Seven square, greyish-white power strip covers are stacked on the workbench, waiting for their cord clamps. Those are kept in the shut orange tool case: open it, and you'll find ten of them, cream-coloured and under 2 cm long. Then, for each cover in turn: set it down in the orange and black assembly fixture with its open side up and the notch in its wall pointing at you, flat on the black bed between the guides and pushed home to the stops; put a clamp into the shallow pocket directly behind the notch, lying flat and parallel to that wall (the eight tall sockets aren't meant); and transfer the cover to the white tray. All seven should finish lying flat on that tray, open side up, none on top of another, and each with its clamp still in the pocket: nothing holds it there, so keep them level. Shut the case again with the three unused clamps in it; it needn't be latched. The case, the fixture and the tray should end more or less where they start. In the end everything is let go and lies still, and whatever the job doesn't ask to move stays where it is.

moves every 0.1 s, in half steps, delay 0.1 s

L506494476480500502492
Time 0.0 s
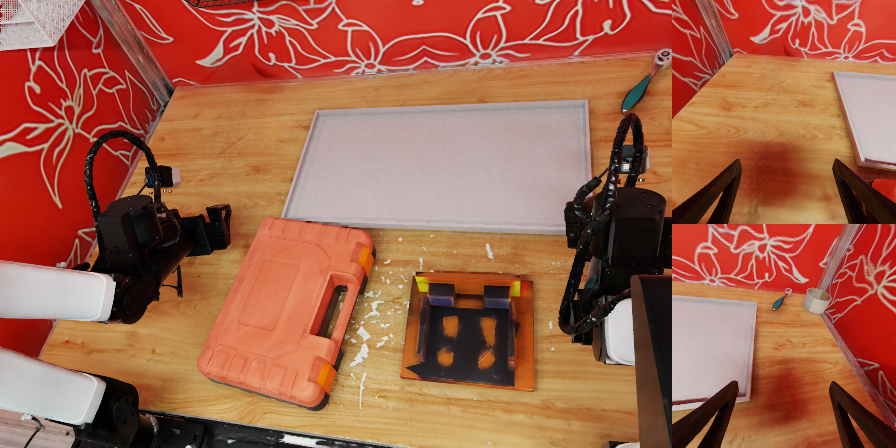C552 R559653355540540582591481464094 L400658385508548587600498492094

L509490453460500506492
L530460427444502507483
L549442407433504509487
L565476367416506517477
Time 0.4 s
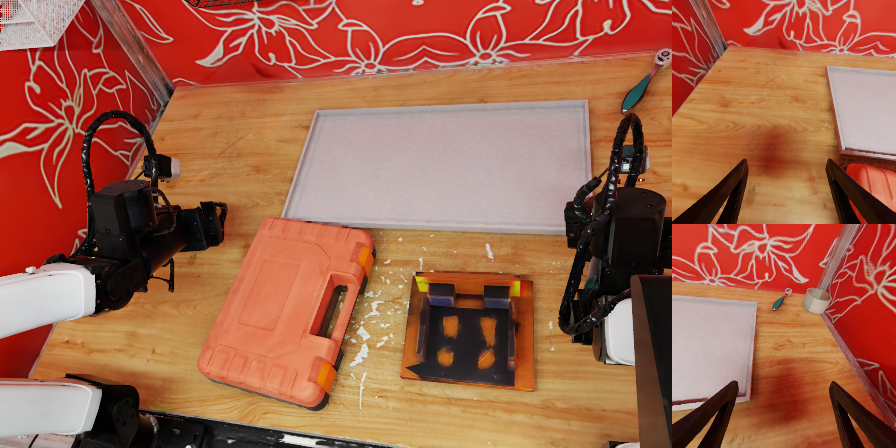C552 R559653355540540582591481464094 L405650381511558581599497489077

L565514334401504526483
L562544310392506534476
L554544308395504537485
L555528316403502536477
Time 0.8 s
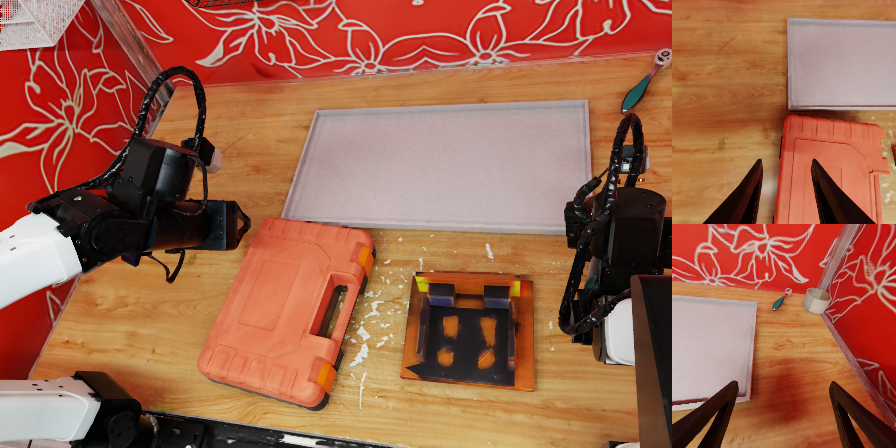C552 R559653355540540582591481464094 L424645361514585550597497477046

L563510326410502530484
L566506348422500526481
L567506364431500522488
L563514384456494515494
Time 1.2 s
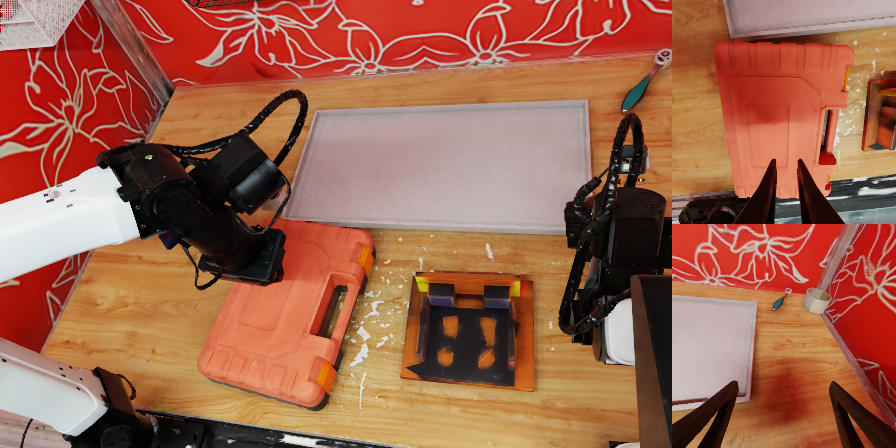C552 R559653355540540582591481464094 L441647339506599512595498470019

L561516398477492509500
L555520406491490506500
L556522413495490505500
L544520434497492505500
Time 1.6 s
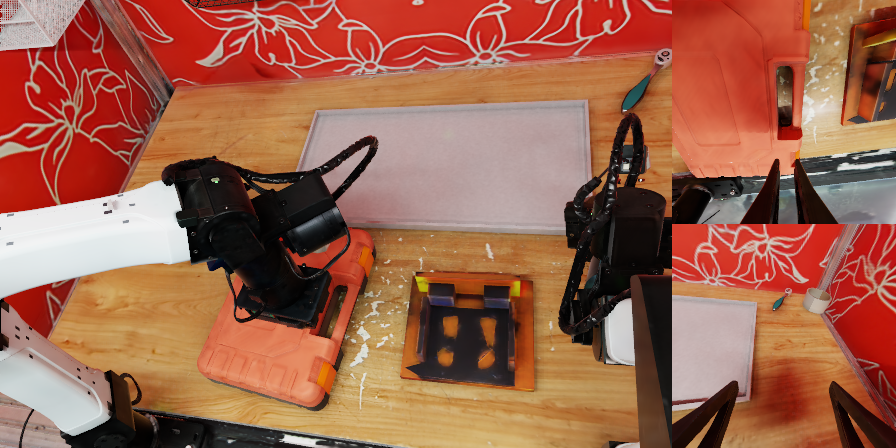C552 R559653355540540582591481464094 L452651322502600500594498467016

L533516451497496505500
L515506475499494504500
L506498491499494504500
L500496498499494504500
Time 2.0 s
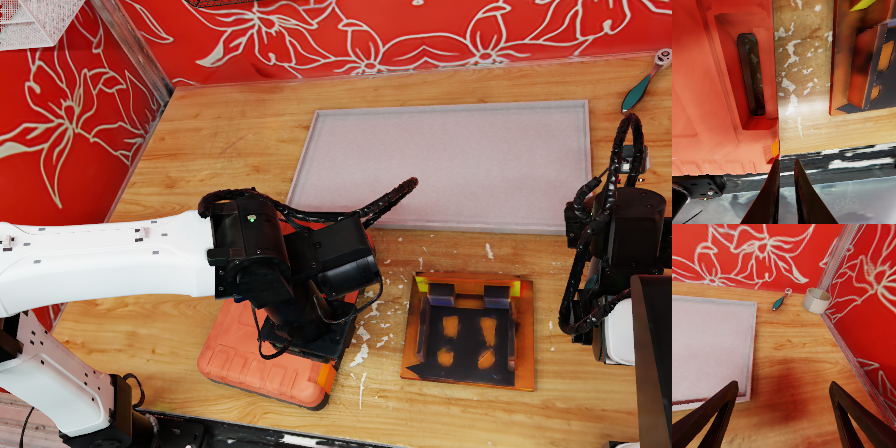C552 R559653355540540582591481464094 L457654314501600499594499467016

L496496499499496504500
L494498499499498504500
L494498499
L494498499
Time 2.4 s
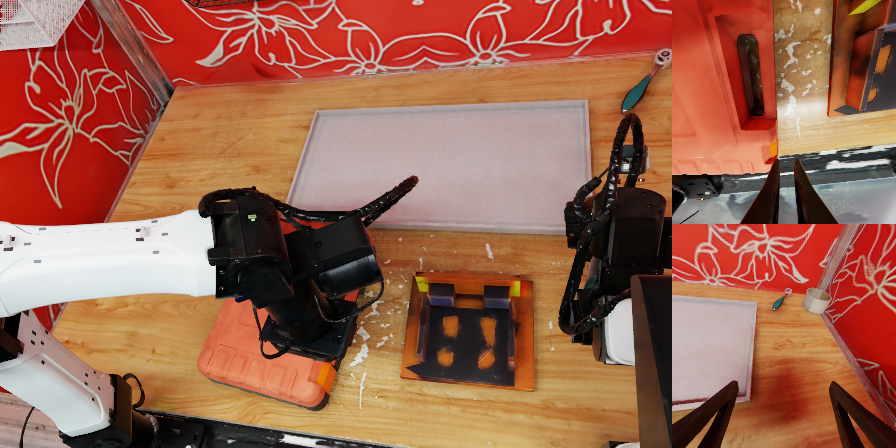C552 R559653355540540582591481464094 L458654314501600499595499468016

L494498499
L491498498
L493500497
L496500499
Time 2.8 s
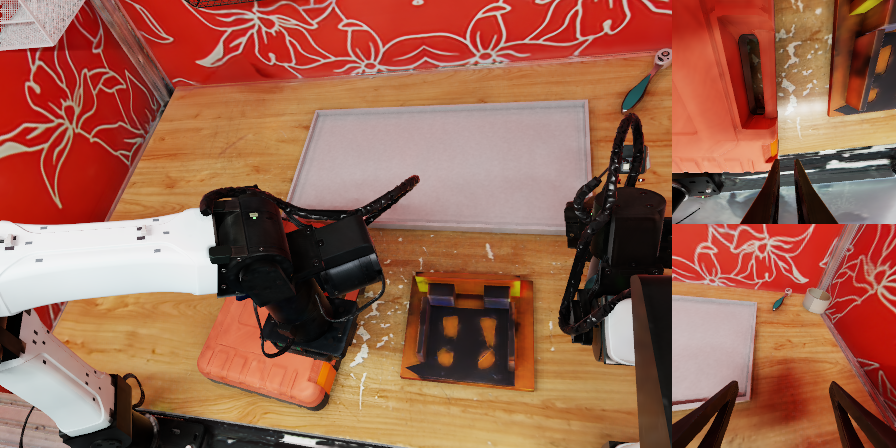C552 R559653355540540582591481464094 L458654314500600499595500469016

hold
hold
hold
L500516488500498498500
L499532476501498496500
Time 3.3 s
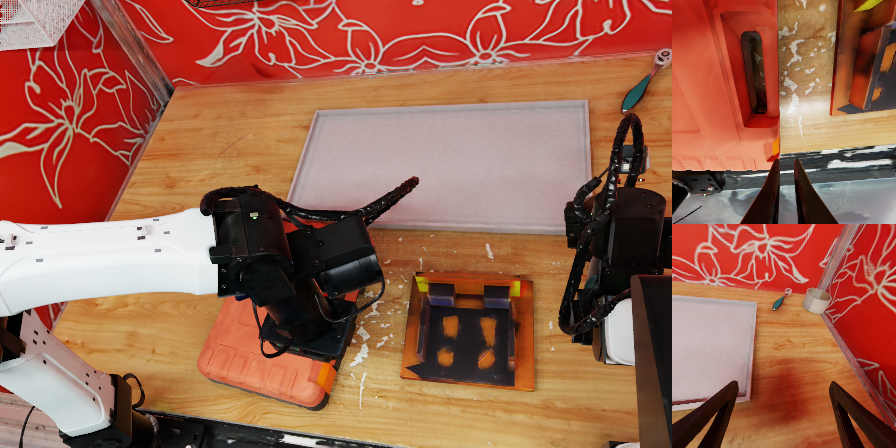C552 R559653355540540582591481464094 L457654314499600499595500469016

L497544474
L493544477
L502534491501500494500
L505530497501500494500
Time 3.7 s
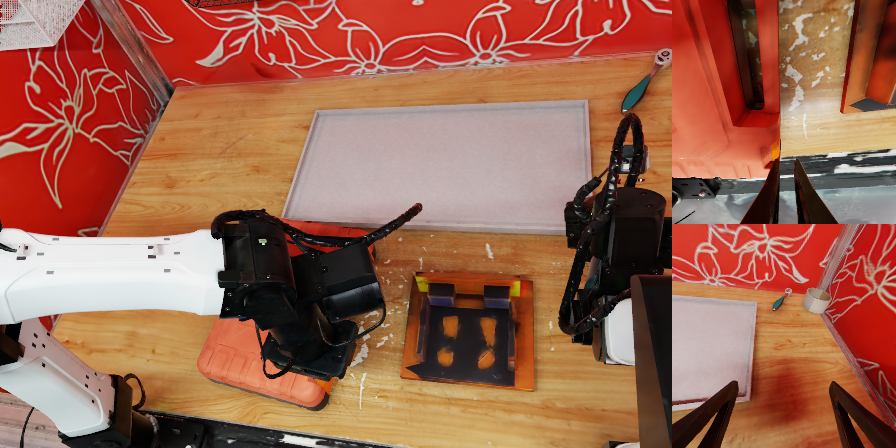C552 R559653355540540582591481464094 L455659310498600498595502469016

L502528498
L493528497500500500500
L493524497
L495516497
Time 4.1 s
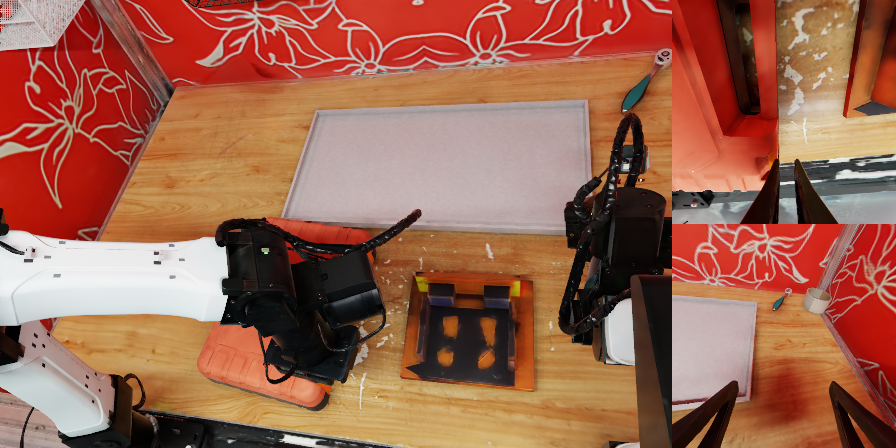C552 R559653355540540582591481464094 L456662310499600499595500469016

L495514497
L495512497
L495512497
L493512497
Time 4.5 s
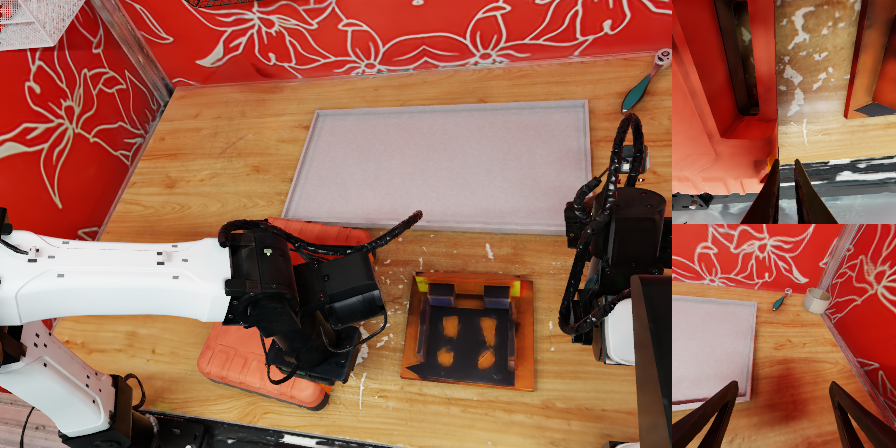C552 R559653355540540582591481464094 L456663310499600499595500470016

L495510497
L498506498
L500504498
L500504498
L502508498
L504510497
L507512495
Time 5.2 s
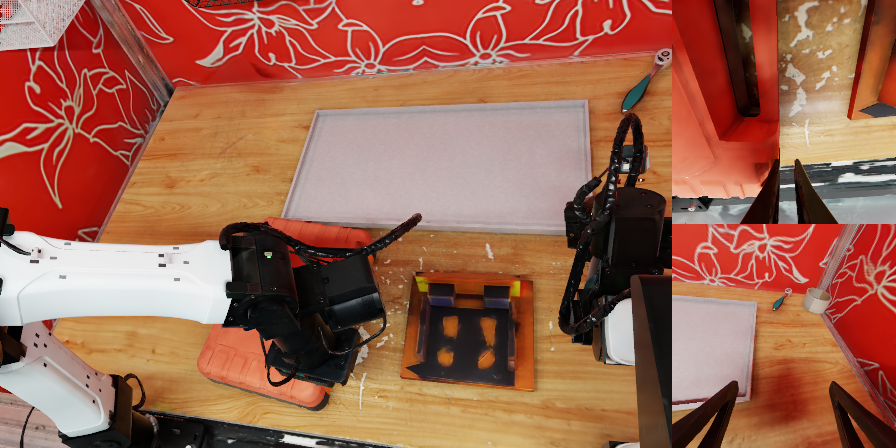C552 R559653355540540582591481464094 L455664310499600499595501470016

L513512493
L521516492
L527518491500500500500
L529522490
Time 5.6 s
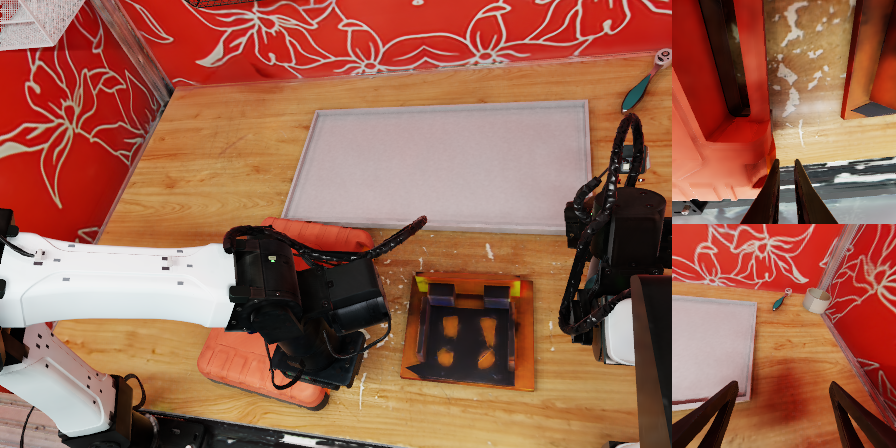C552 R559653355540540582591481464094 L458664309501600499595499469016

L525522491
L515518495
L509512496
L504498499501498504500
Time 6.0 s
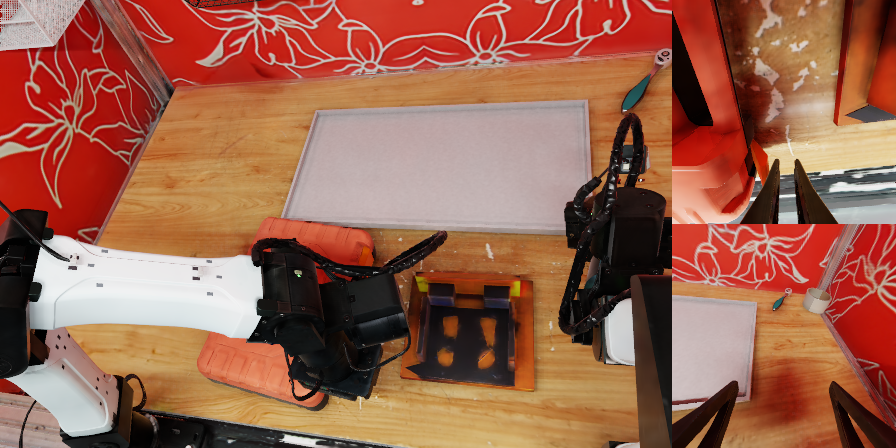C552 R559653355540540582591481464094 L461669307500600498595500469016

L500492500501500504500
L498476500501500506500
L496462501499502506500
L496440511499504506500
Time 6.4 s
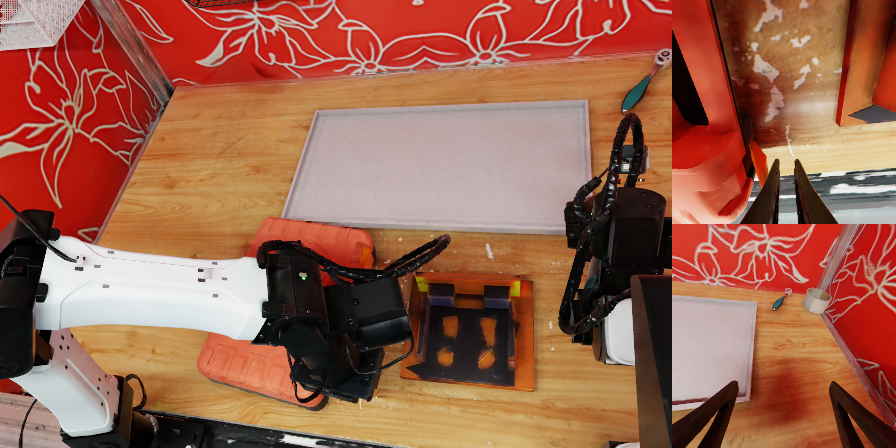C552 R559653355540540582591481464094 L461668307498600498595501469016

L496426521501508504500
L504430573500508502500
L512440624500508500500
L513456648
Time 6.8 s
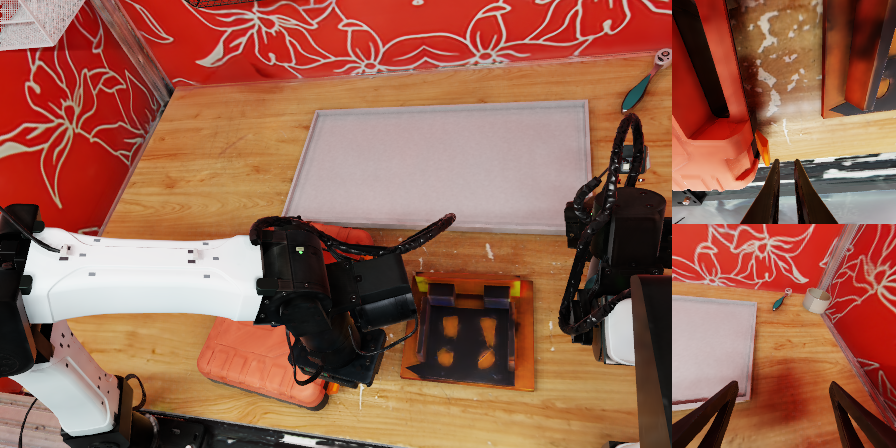C552 R559653355540540582591481464094 L464660312498600498595501467016

L512478640499506504500
L505494609499510506500
L504496593499510504500
L505494589499508504500
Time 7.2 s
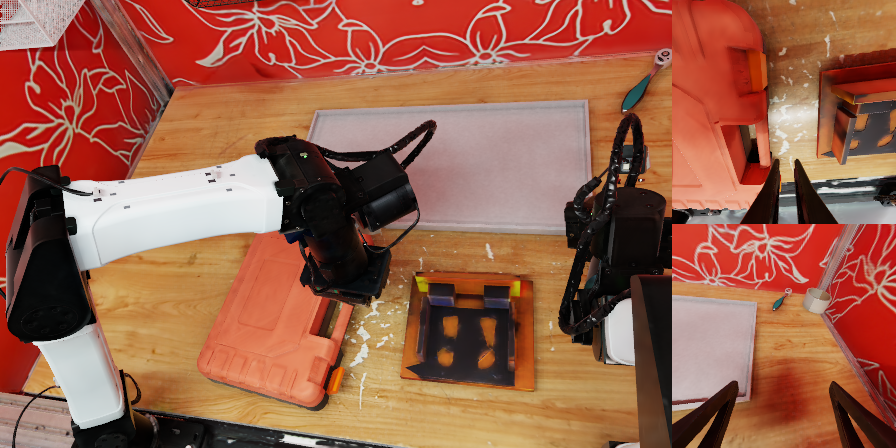C552 R559653355540540582591481464094 L467658334499600498595500470016

L506494591500506502500
L508496582
L506498570500502500500
L501494545
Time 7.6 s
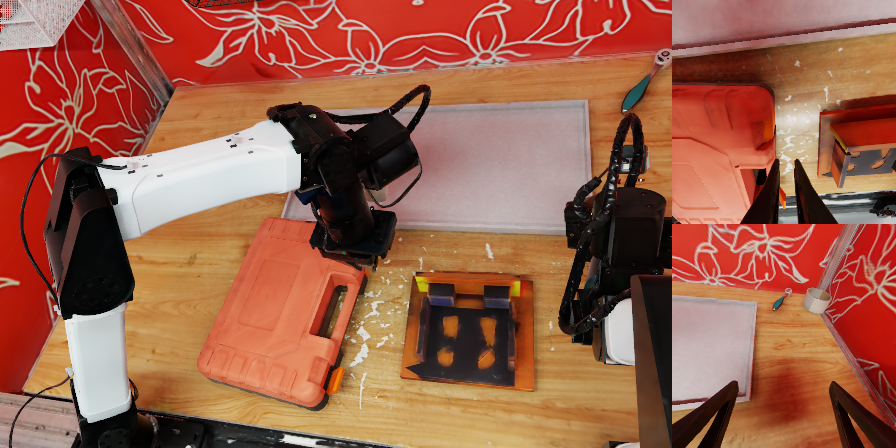C552 R559653355540540582591481464094 L470659348499600498595500470016

L499492525
L494490509
L495488507
L498490509
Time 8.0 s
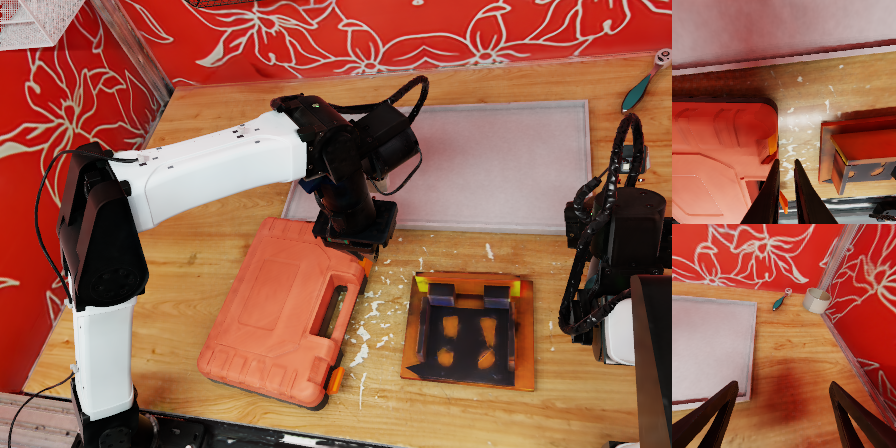C552 R559653355540540582591481464094 L470659351499600498595500470016

L498490509
L498492509
L497496507
L497498505
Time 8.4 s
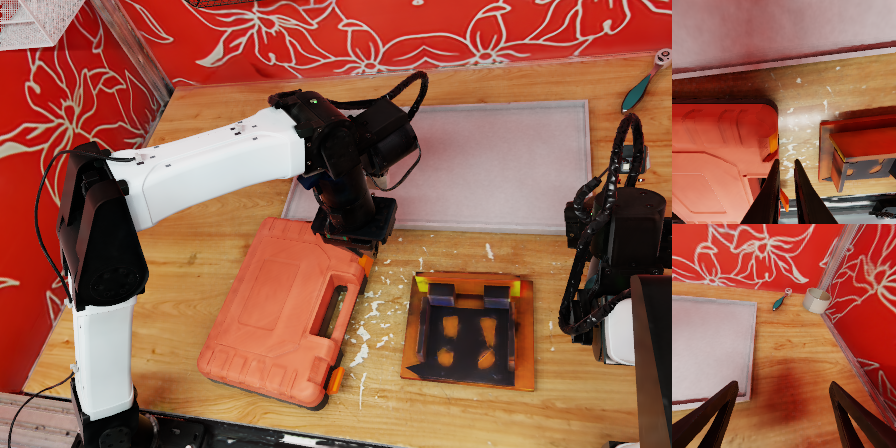C552 R559653355540540582591481464094 L470658352500600498595500469016

hold
hold
hold
hold
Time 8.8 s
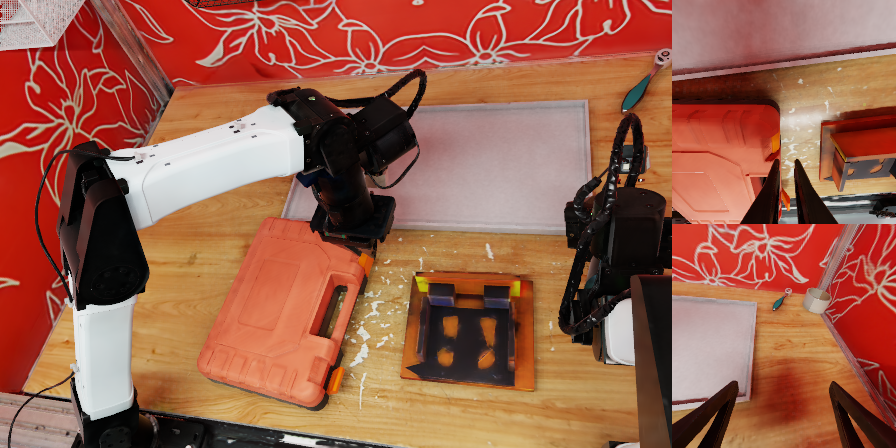C552 R559653355540540582591481464094 L469658352499600498595500469016

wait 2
L505512505502502498500
L508524511504506497500
L508532511504504497500
L504538507
L496538501
L493534497498500502500
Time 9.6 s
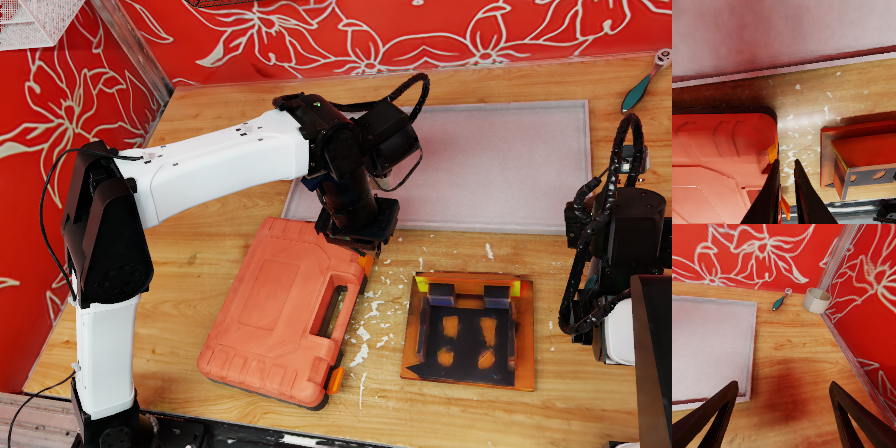C552 R559653355540540582591481464094 L470661353500600498594499467016

L496524499
L498516500
L498512500
L498510500
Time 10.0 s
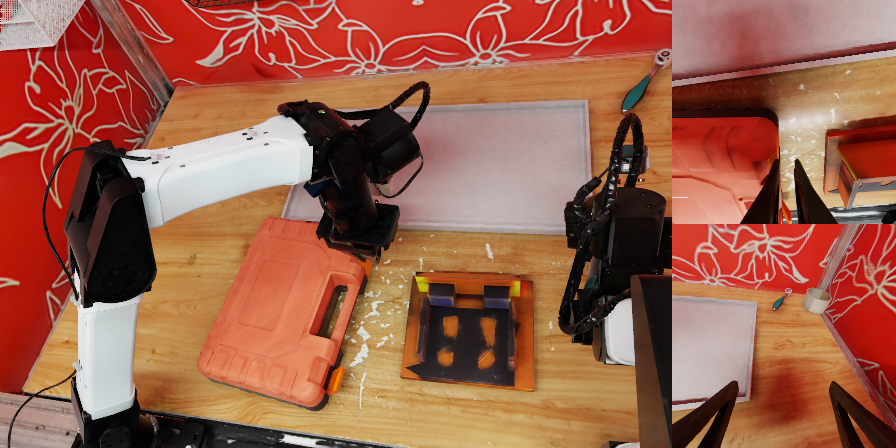C552 R559653355540540582591481464094 L470663353499600498594500467016

L496510499
L496510499
L496508499
L496508499
L495510497
L497510496
L503512495
L507514493
L516516489
L526520487
L534524487
L540528486
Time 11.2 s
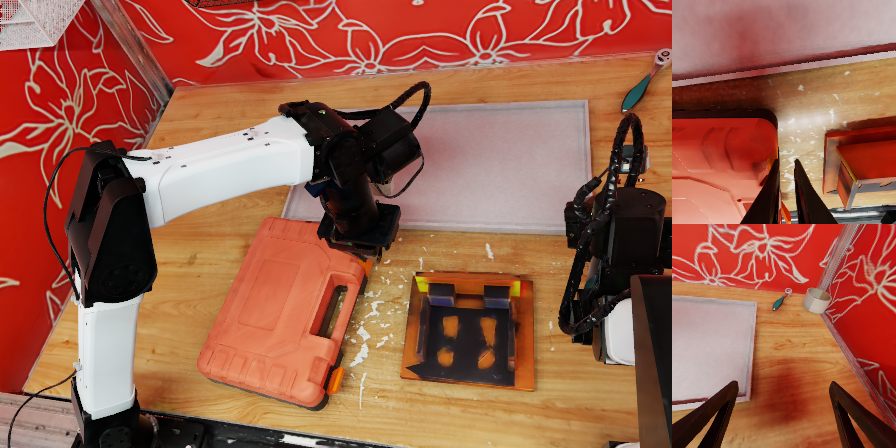C552 R559653355540540582591481464094 L471664353499600498594500467016

L534530485
L522528487
L512512489
L509494492502498502500
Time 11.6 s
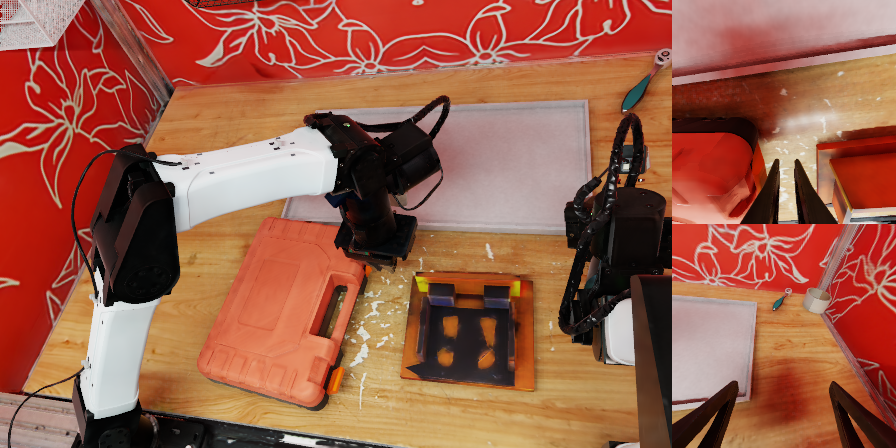C552 R559653355540540582591481464094 L475669351498600497594500467016

L507476495
L507464496505498503500
L511440504517496495500
L513422512528496488500
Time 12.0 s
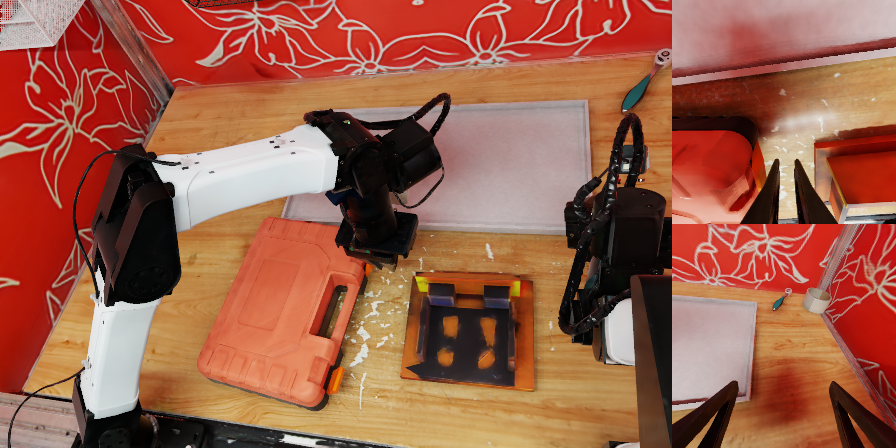C552 R559653355540540582591481464094 L475667352499600497595500468016

L483418487557494477506
L461406469584492463506
L447420449592494459507
L458438461590492458500
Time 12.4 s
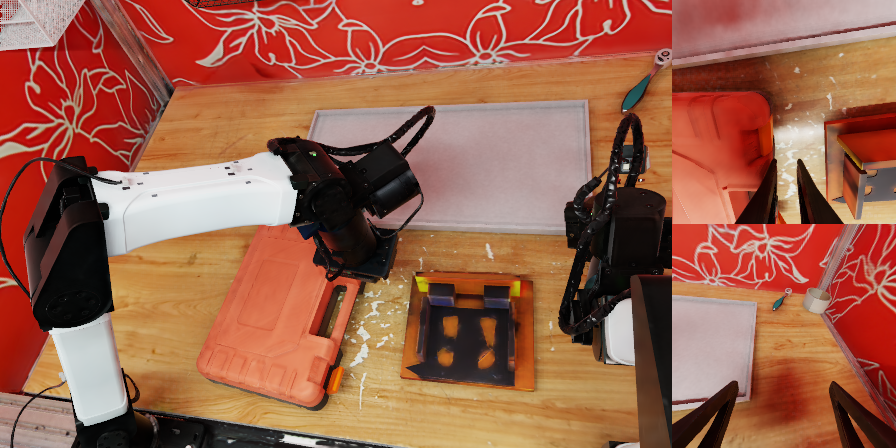C552 R559653355540540582591481464094 L467663344503598518594503467022

L478470480570494464500
L478490482552496473500
L498482498535496479500
L512468510524494479500
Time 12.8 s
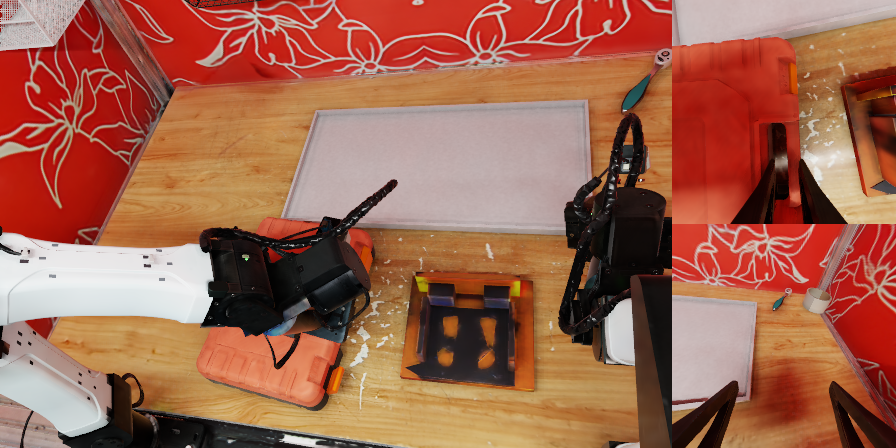C552 R559653355540540582591481464094 L457663335512589544593505464024

L516464517517492484500
L515468513514494487500
L510470510512496487500
L510470508510496490500
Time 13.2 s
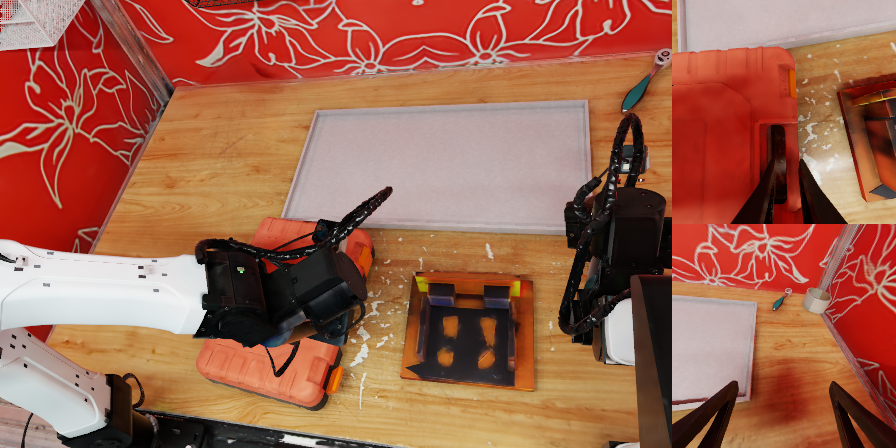C552 R559653355540540582591481464094 L458663336515586549594504465024

L507474507508496490500
L507482503505498495500
L506492499
L504498499
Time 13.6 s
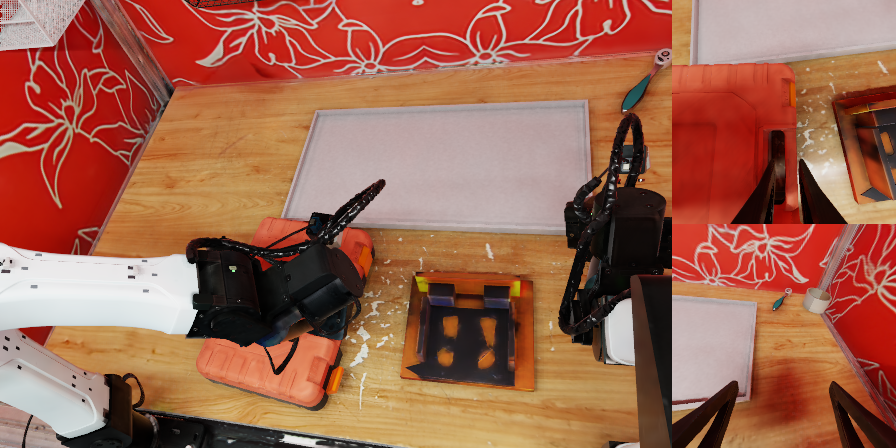C552 R559653355540540582591481464094 L458660337517583553595502467024

L504498499
hold
hold
hold
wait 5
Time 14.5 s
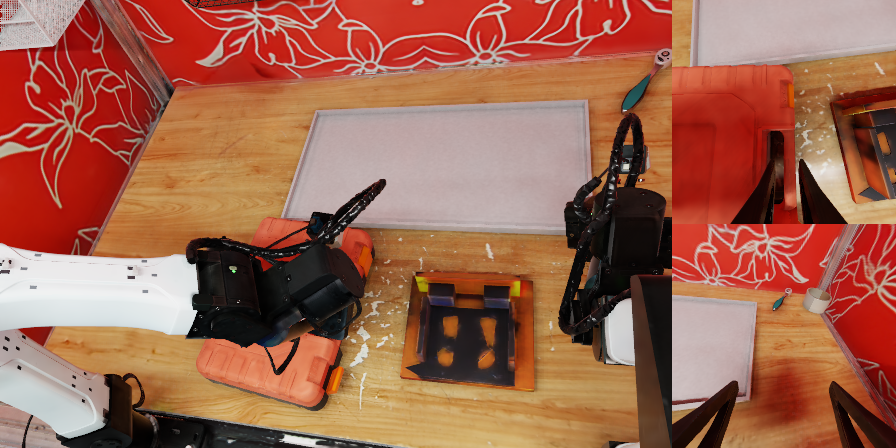C552 R559653355540540582591481464094 L459659337517583553595501467024

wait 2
L493498495476506513500
L488492492452510526500
L503494516429508532495
L507512537414506537495
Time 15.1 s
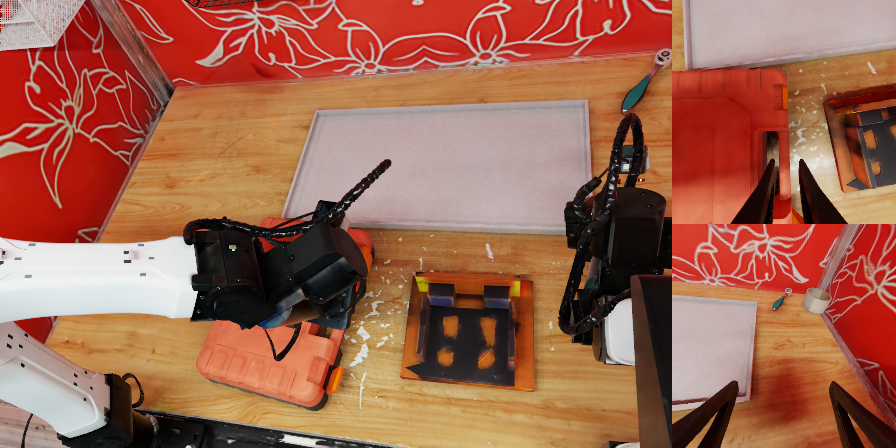C552 R559653355540540582591481464094 L462655338516588544594500466024

L509530545412506540493
L508534539415506535500
L503534518438506525500
L498534502456506515500
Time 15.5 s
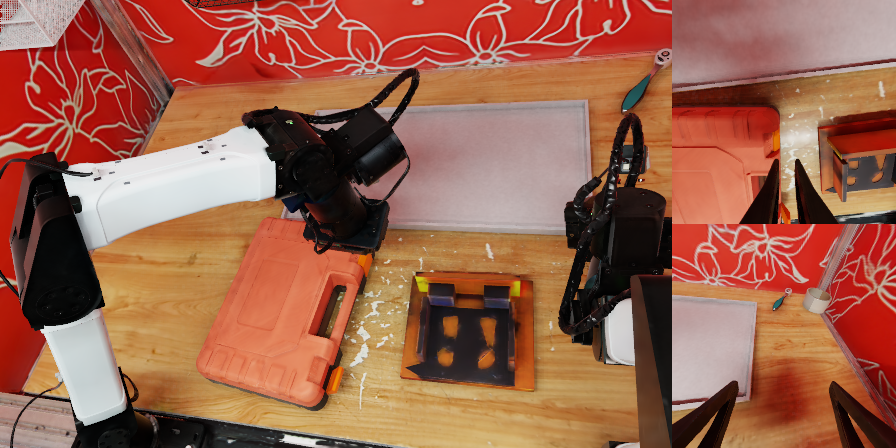C552 R559653355540540582591481464094 L470655354505599513595499468016

L485540485472504512500
L487544486483502507500
L488544490489500504500
L486544491489500504500
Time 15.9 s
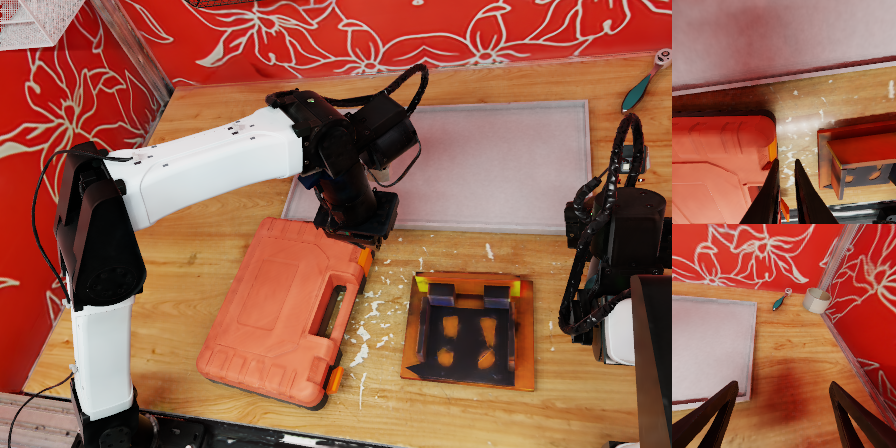C552 R559653355540540582591481464094 L471658355502600504594499467016

L484546489489500506500
L481546487487500509500
L482542489489500508500
L482540489489500506500
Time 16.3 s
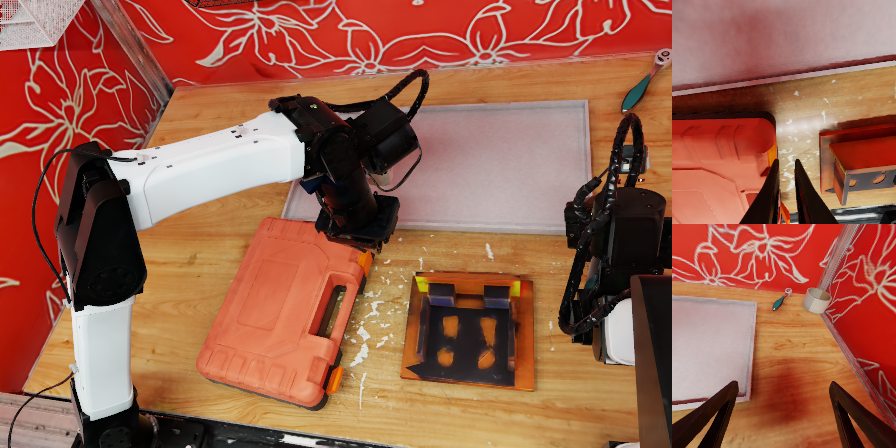C552 R559653355540540582591481464094 L471660355502600503594499467016

L484536489489500506500
L484532489489498506500
L486528491489498506500
L486528491489498506500
